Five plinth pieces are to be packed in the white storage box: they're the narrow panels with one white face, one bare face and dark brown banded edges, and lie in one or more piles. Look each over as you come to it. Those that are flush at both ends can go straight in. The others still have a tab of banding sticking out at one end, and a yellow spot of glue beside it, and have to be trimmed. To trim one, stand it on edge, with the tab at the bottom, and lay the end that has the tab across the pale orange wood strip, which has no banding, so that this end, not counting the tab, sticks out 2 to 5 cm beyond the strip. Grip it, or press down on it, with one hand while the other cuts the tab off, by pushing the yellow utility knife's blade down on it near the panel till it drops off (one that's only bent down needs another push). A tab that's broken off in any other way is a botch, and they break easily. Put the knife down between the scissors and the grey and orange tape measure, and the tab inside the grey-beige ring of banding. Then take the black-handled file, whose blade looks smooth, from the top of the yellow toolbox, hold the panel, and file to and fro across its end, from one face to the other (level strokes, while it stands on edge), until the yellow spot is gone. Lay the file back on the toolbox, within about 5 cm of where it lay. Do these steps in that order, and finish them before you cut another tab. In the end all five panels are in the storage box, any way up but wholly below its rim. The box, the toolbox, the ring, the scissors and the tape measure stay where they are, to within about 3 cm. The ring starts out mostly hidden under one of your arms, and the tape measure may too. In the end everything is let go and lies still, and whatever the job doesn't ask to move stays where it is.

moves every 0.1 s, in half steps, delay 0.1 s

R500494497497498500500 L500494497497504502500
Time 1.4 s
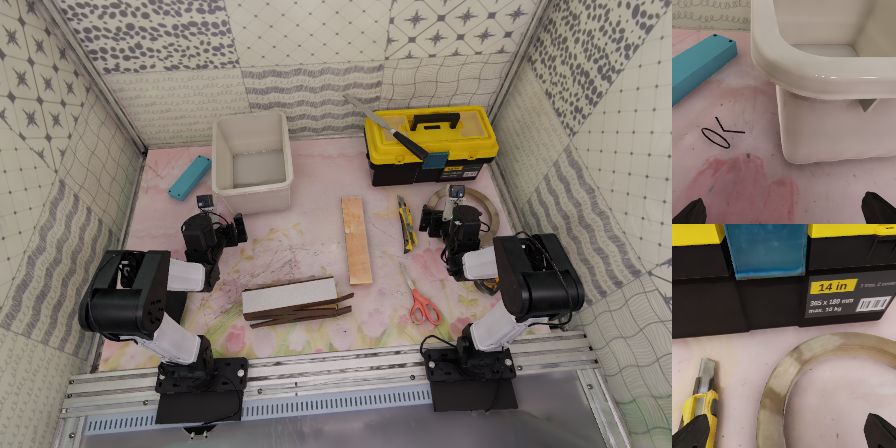C559 R576711391500543590600502499093 L428712382494545589599494510092

R501488494496496498500 L499488493495508504500
R500470487490494497500 L503468485489520509500
R499452483489490496500 L502448480486528511500
R497436477482484494500 L506436475479538516500
R497434470474482492500 L511442469472544517500
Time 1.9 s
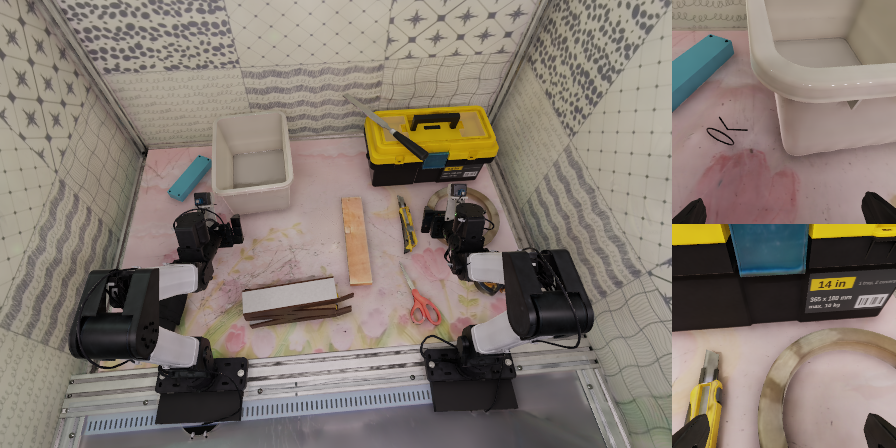C559 R577706388498547588600501502093 L427704380500548588600498501092

R490444457464478490500 L517460456464550518500
R481456444457476490500 L518472445459552519500
R473472432453474488500 L521478436456554519500
R467480425451476490500 L521474430458554518500
R460480420453476491500 L522470424459554516500
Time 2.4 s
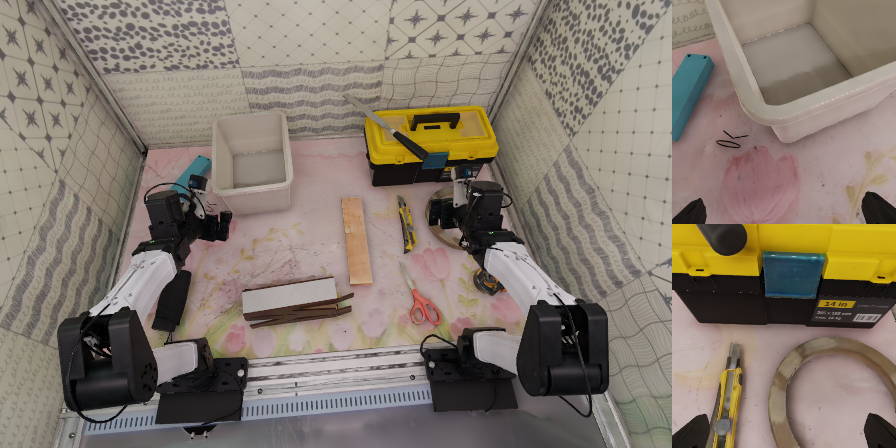C559 R575692382492561579599496513093 L427693374514564576596508475092

R453474417454474490500 L521468420462554517500
R453468417457474490500 L520466418462554517500
R456464418460476491500 L519464417462554517500
R459464415460478491500 L519462417463554514500
R461462414460478491500 L518468415460552514500
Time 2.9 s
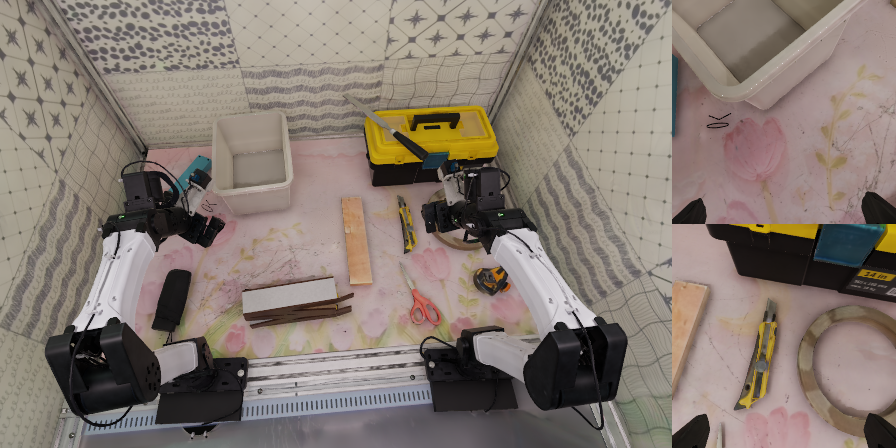C559 R565684370484578561596497529093 L428683365524579557584513447092

R465462416460478488500 L516470414460552514500
R467466419460480488500 L518466412460552514500
R474476424462482487500 L515466415461548512500
R479478430466486489500 L512468417461546512500
R489484443473490491500 L509478427467536510500
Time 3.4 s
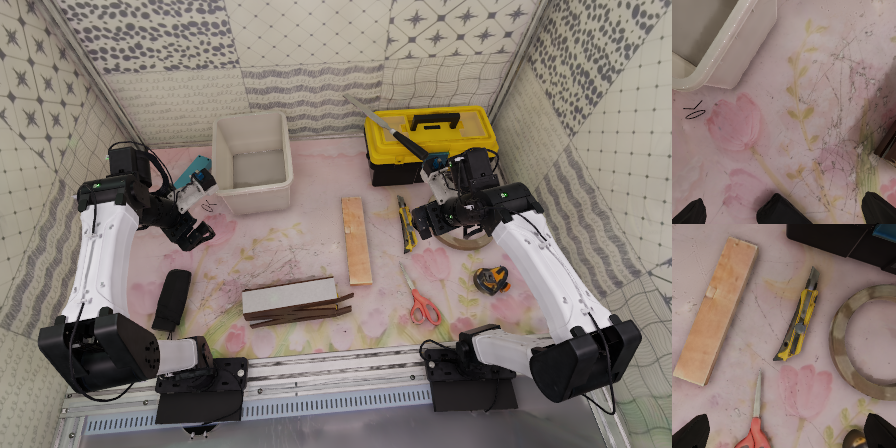C559 R557676359481589542590499543093 L429675354528590534565508424092

R496488455478494492500 L508486438473530508500
R501494469485498494500 L509494453480520503500
R501496479490500497500 L507498467486512501500
R502496486 L506498478490508500500
R501492492 L505498484493506501500
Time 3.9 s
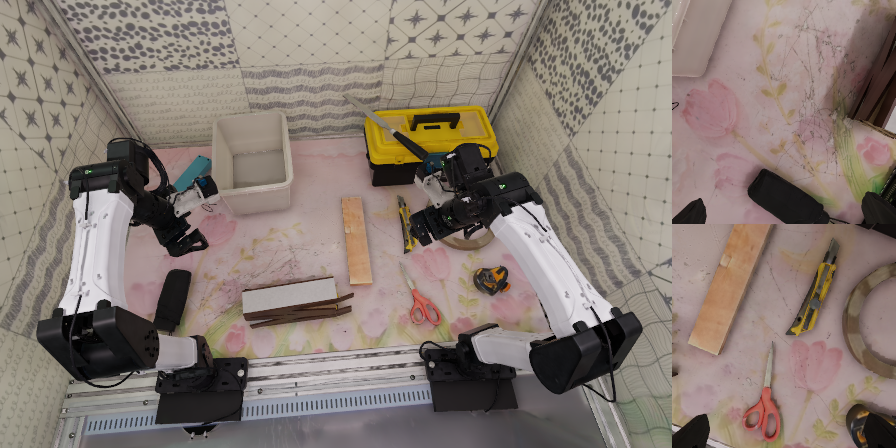C559 R556675354482592534589501546093 L429673348527594522556503417092

R501492494 L506496488494504499500
R499492496 L507496489496504498500
R500492497 L505496491
R499494498 L505498494
L503498498
